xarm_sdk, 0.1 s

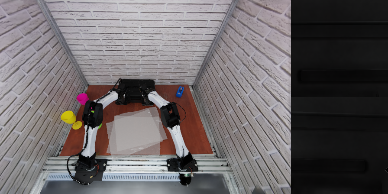R 483 -75 40, 30 0 -95, -1 -100 0, 44. L 485 147 40, 30 0 -95, -1 -100 -1, 45. Camera -123 -50 891, 63 -1 -78, 0 -100 1
right.set_servo_cartesian([482.8, -74.9, 40.5, -179.8, -17.6, -0.6])
right.set_gripper_position(400)
left.set_servo_cartesian([485.5, 147.1, 40.4, -179.6, -17.7, -0.6])
left.set_gripper_position(407)

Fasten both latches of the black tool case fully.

right.set_servo_cartesian([486.9, -72.7, 49.1, -180.0, -21.3, -0.5])
right.set_gripper_position(502)
left.set_servo_cartesian([489.1, 146.0, 48.5, -180.0, -20.7, -0.1])
left.set_gripper_position(508)
